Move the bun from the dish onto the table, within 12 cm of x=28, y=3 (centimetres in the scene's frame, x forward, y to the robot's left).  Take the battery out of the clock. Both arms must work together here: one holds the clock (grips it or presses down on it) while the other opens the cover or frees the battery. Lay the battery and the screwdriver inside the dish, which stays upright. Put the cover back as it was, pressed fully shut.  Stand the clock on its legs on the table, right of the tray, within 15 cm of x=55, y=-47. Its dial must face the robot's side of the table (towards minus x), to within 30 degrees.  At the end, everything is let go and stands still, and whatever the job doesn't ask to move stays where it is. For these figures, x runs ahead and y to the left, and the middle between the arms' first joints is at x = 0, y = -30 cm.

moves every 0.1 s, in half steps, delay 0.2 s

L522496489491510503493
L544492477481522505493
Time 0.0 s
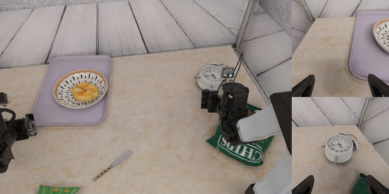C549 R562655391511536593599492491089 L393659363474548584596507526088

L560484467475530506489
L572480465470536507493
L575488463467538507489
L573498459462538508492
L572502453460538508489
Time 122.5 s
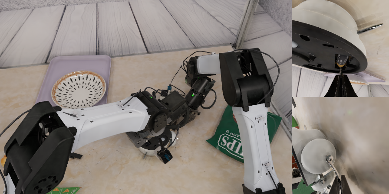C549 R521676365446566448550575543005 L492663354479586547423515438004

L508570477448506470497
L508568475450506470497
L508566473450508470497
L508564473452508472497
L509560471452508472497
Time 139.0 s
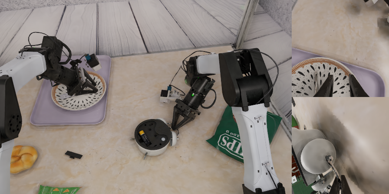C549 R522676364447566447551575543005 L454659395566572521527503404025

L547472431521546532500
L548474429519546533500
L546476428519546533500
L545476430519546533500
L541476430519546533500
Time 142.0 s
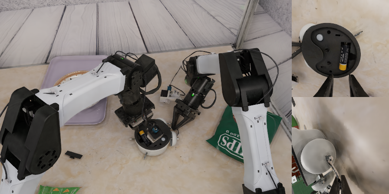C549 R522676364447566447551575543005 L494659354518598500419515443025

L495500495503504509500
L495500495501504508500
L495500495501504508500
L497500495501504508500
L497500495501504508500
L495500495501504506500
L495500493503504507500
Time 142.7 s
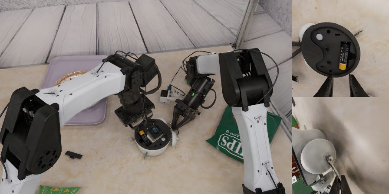C549 R522676364447566447551575543005 L494659354518598500419515443025

L495500493503504507500
L495500493501504508500
L495502493501504508500
L495500493501504508500
L495500493503504507500
L495500495503504507500
L495500495503504507500
L495500493503504507500
L495500493503504507500
L495500493501504506500
L495500493501504508500
L495500493501504508500
L495500493501504506500
L495500495503504507500
L495500495503504507500
L497506493498504512500
L499512492496504515500
L502518490493504519500
L501524484493504521500
L497522479493504519500
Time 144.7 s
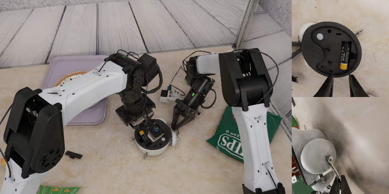C549 R522676364447566447551575543005 L495659355516599499418513444025

L493520481496502515500
L492518487498502512500
L491518491498500510500
L491520491498500510500
L491524491498500510500
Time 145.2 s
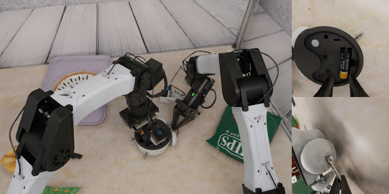C549 R522676364447566447551575543005 L496663353511599496417507445025

L491528491500500510500
L493526491500500510500
L493520491501500508500
L497512493501500508500
L495510493501500508500
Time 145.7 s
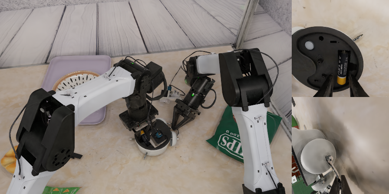C549 R522676364447566447551575543005 L495665353511599495417506445025

L495508491501500508500
L495508491501500508500
L495508491501500508500
L495508491501502508500
L495508491501502508500
L495508493499500508500
L495508493499500506495
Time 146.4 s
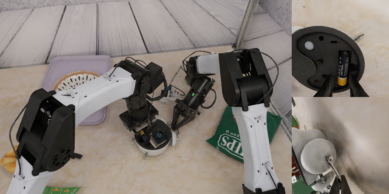C549 R522676364447566447551575543005 L495666353510599495417506445025

L495508491499500506495
L495508493499500506492
L495508493499500506492
L495506493499500506492
L497506493499500506494
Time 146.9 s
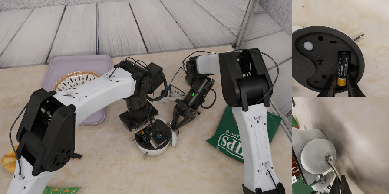C549 R522676364447566447551575543005 L495666353510599495417506445017

L497506493499502506495
L497506493499500506495
L497506493499500506506
L497506493
L497506493
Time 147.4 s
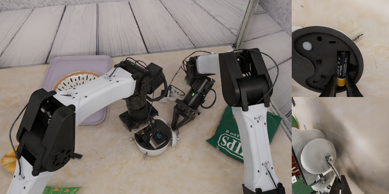C549 R522676364447566447551575543005 L495666353510599495417505445015

L497506493
L499506494
L497506495
L497506495
L499504496
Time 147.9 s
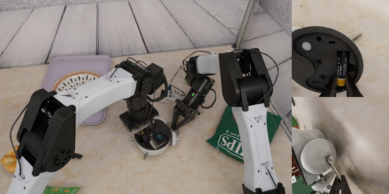C549 R522676364447566447550575543005 L495666353508600496417505445015

L499506496
L499506496
L499506496
L499506496
L499506496
L499506496
L499504496
L499504496
L499504496
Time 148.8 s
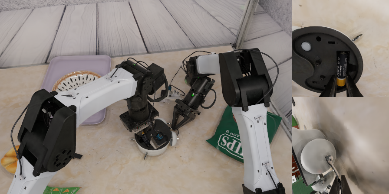C549 R522676364447566447550575543005 L495666353508600496417504445014

L499504496
L499504496
L499504496
L499504496
L499504496
L499504496
L498504498
L499504496
L496490499
L496478501
L489462506
L484448510
L471430518
L462420522503498496500
L446432532501488492500
L438448537499476492500
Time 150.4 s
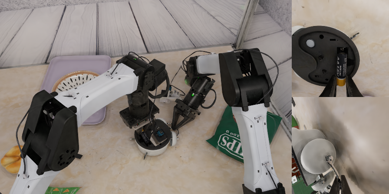C549 R522676364447566447551575543005 L494661353506600495417502445014

L435458538498466488500
L441458539501458484500
L448458536501452480500
L451454541503448478500
L456442548510446475500
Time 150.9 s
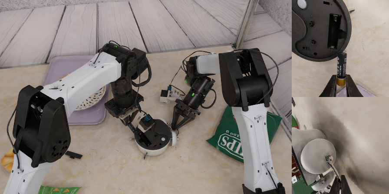C549 R522676364447566447551575542005 L483659359506599492426499433014

L457438552512446476500
L458438550512446476500
L457440552512446476500
L456444550512444476500
L455442552512444476500
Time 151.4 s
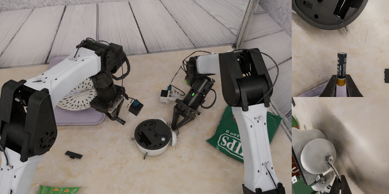C549 R522676364447566447551575542005 L471660366514599491454499411014

L455440554512444478500
L457438556514444478500
L455440556514446478500
L455440556516446478500
L451440555514444478500
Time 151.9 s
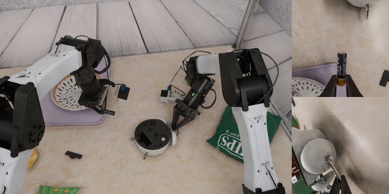C549 R522676364447566447551575542005 L461661373521598495487498401014

L451440555514444478500
L451438555516444478500
L451438557515446480500
L452444557515448480500
L454448560515452482500
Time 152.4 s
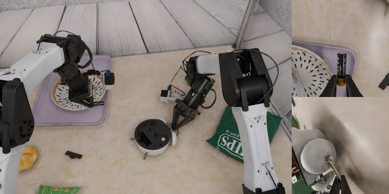C549 R522676364447566447551575542005 L450661380526596502521496402014

L457462564517460482500
L461478567519470485500
L465504569516480488500
L469522566516488490500
L477512557515494492500
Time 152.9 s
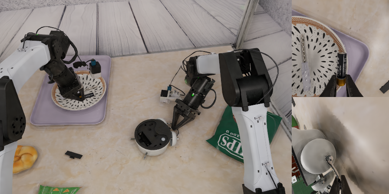C549 R522676364447566447551575543005 L442660386529595509545495411014

L480504551515496492500
L482492552519498493500
L481490554519500493500
L480488548519500493500
L483488542517500493500
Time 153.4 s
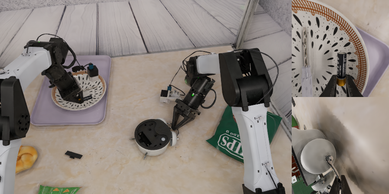C549 R522676364447566447551575543005 L438670390529595509548493413014

L486486534517502493500
L491484533517502493500
L491482529517502495500
L492486527515502494500
L492492523515502494500
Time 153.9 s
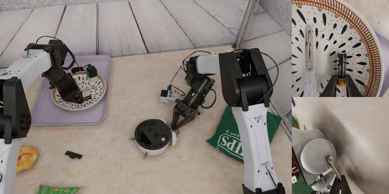C549 R522676364447566447551575543005 L437673393530595511549494413014

L493496521513502494500
L491494521513502494500
L492484525515502494500
L492480525515502494500
L491480521513502494500
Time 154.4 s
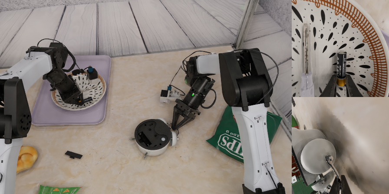C549 R522676364447566447551575543005 L437676394530595511549494413014

L491480521513502496500
L491480519513502496500
L491480519513502496500
L491480519513502496500
L491480519513502496500
L491480519513502496500
L491480517511502496500
L492480515511500498500
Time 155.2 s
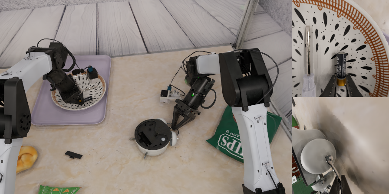C549 R522676364447566447551575543005 L437676394531594512549495413014

L492480513508500499500
L492482511508500499500
L492480511508500501500
L492480511508500501500
L492480511508500501500
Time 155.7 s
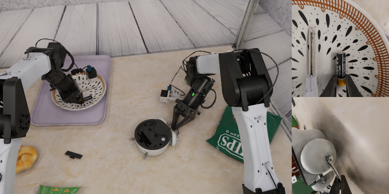C549 R522676364447566447551575543005 L437676395533593513548496413014

L492480511508500501500
L492480511508500501500
L493482509506500501500
L493482507
L495482505
L497482506
L497482506
L497482506
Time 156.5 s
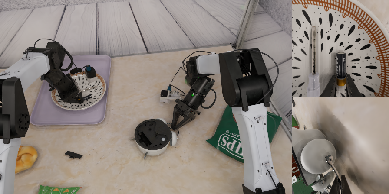C549 R522676364447566447551575543005 L436676396533593514548497413014

L499482506
L499482506
L499482506
L499482506
L499482506
L499482506
L499484504504500501514
L499486504
L500490502502500500496
L498492502502500500492
L498492502502500500495
L498492500
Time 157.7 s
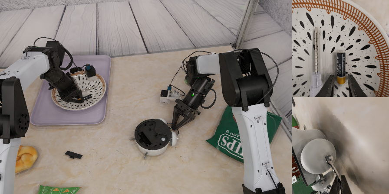C549 R522676364447566447551575543005 L436674396533593515548497412022

L498492500
L498492500
L500494500
L500496500502500500508
L500496500502500500508
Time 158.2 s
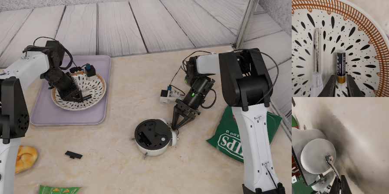C549 R522676364447566447551575543005 L436674396533593516548498412017

L498496500502500500505
hold
hold
hold
L498476498
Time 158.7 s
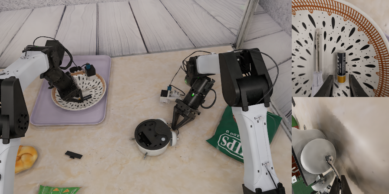C549 R522676364447566447551575543005 L436674396533593516548498412025

L499456496
L501434494
L501418494
L501418484498498502500
L502430472494494501500
L502454452489488504507
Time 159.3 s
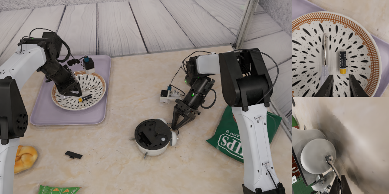C549 R522676364447566447551575543005 L436664397533593519548500412025

L505470442487480504507
L507492428483472505509
L507504428485466508506
L513512429487462508509
L515516431488460510506
